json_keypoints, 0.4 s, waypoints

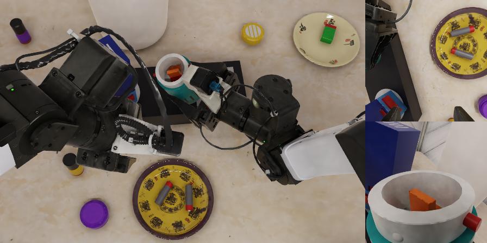R 362 -18 130, 58 80 -15, 80 -52 29, 66. L 230 65 176, 21 -38 -90, -94 19 -30, 51. Camera 3 -2 745, 41 -2 -91, -1 -100 2
{"right": {"points": [292.9, -114.2, 148.2, 327.7, 4.6, 117.8, 396.4, -40.0, 143.0]}, "left": {"points": [204.5, 110.7, 284.1, 196.6, 72.0, 165.4, 262.7, 58.7, 186.3]}}

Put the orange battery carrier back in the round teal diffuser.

{"right": {"points": [335.8, -112.9, 136.1, 346.3, 11.4, 120.1, 415.5, -15.9, 130.6]}, "left": {"points": [174.7, 130.2, 242.3, 147.4, 118.4, 118.5, 229.1, 98.3, 131.6]}}
